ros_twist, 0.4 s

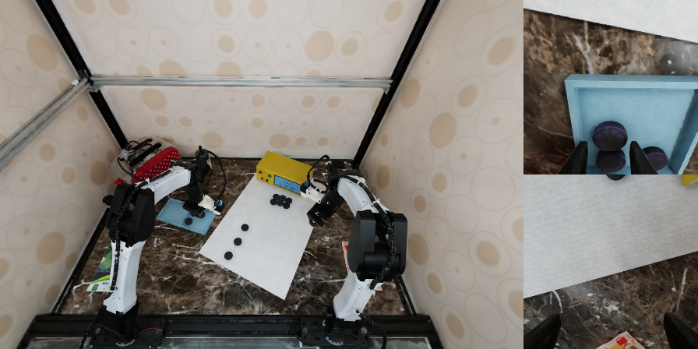R 350 -304 107, 11 12 -99, 72 -69 0, 93. L 413 166 31, -1 -1 -100, -95 30 1, 36. Camera -115 -70 845, 67 -2 -74, -1 -100 2

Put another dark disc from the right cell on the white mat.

right_twist: {linear: {x: 0.000, y: 0.000, z: 0.000}, angular: {x: 0.00, y: 0.00, z: 0.00}}
right_gripper: {position: 0.094}
left_twist: {linear: {x: 0.000, y: -0.001, z: -0.012}, angular: {x: 0.00, y: 0.00, z: 0.00}}
left_gripper: {position: 0.037}
